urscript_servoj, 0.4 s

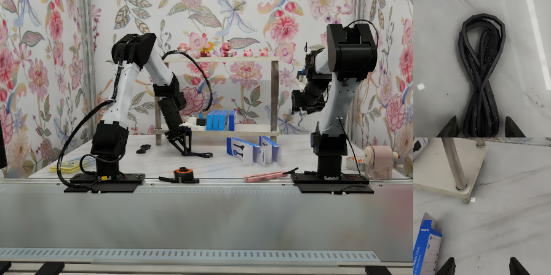R joints 1 55 35 -17 -7 -4, 312 -285 161, 79 13 -61, 15 -99 -1, 49. L joints -20 116 78 -49 23 84, 332 117 21, -10 -37 -92, -97 25 0, 44. Camera -1071 -17 333, 98 4 -19, 4 -100 -1
servoj([0.0123, 0.9537, 0.6022, -0.2946, -0.1197, -0.0737]) # right
rq_move(120) # right
servoj([-0.3463, 2.0325, 1.3548, -0.8573, 0.3976, 1.4712]) # left
rq_move(135) # left

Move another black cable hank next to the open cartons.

servoj([0.0093, 0.9370, 0.6288, -0.3149, -0.1560, -0.1051]) # right
rq_move(118) # right
servoj([-0.3404, 2.0463, 1.3655, -0.8617, 0.4405, 1.4924]) # left
rq_move(181) # left
